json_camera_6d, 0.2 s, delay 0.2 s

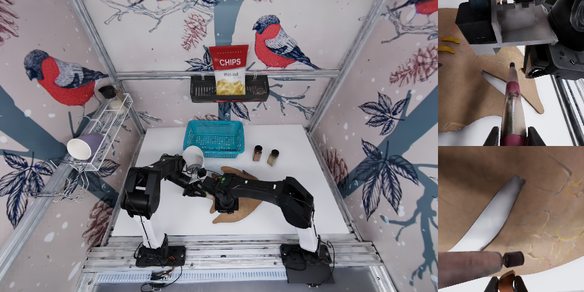R 38 302 832, 5 65 75, 100 -1 -6, 13. L -71 221 838, 81 54 23, -11 52 -85, 24. Camera 891, 0 -63 -77
{"right": {"position": [0.038, 0.302, 0.832], "rotation": [0.030, -0.756, 0.653, 0.998, -0.010, -0.057], "gripper": 0.013}, "left": {"position": [-0.071, 0.221, 0.838], "rotation": [0.575, -0.664, -0.478, -0.108, 0.518, -0.849], "gripper": 0.024}}

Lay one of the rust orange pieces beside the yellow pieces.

{"right": {"position": [0.030, 0.295, 0.829], "rotation": [0.016, -0.766, 0.643, 1.000, -0.002, -0.026], "gripper": 0.000}, "left": {"position": [-0.071, 0.221, 0.838], "rotation": [0.575, -0.664, -0.478, -0.109, 0.517, -0.849], "gripper": 0.000}}
